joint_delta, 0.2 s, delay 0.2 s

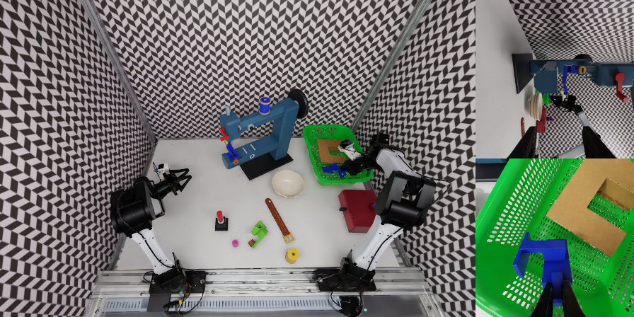R joints -22 111 88 -46 -23 -47, 434 -409 116, 43 24 -87, 48 -88 0, 12. L joints 24 110 36 75 77 -89, 385 298 154, 60 -80 0, -1 0 100, 45. Camera -120 72 884, 63 1 -78, -1 -100 -2

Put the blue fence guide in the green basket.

R501502456552502506488 L500500500500500500501
